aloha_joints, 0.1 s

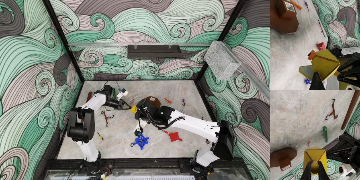R joints 58 93 77 -36 8 -110, 247 54 187, 45 45 -77, 10 83 55, 13. L joints -8 102 73 -51 66 16, 318 103 168, -6 -92 -40, -47 -33 82, 0. Camera -135 75 876, 65 -1 -76, -1 -100 1
[-0.138, 1.785, 1.269, -0.883, 1.159, 0.275, 0.00, 1.021, 1.620, 1.352, -0.634, 0.141, -1.922, 0.13]

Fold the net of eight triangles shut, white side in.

[-0.151, 1.778, 1.295, -0.926, 1.155, 0.286, 0.00, 1.021, 1.618, 1.359, -0.612, 0.142, -1.923, 0.00]
